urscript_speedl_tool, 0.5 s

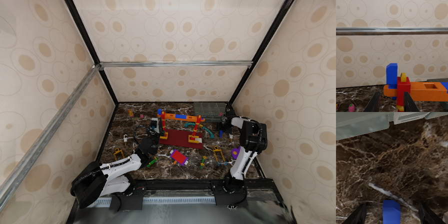R 452 881 543, 6 96 26, 97 1 -24, 65. L -58 589 435, 12 -16 98, 99 1 -13, 28. Camera 897, 0 76 65, 100 0 0

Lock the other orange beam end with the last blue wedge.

speedl(in_tool([-0.004, 0.001, 0.002, -0.01, -0.02, 0.00]), a=5) # right
rq_move(183) # right
speedl(in_tool([0.000, 0.000, 0.000, 0.00, 0.00, 0.00]), a=5) # left
rq_move(175) # left
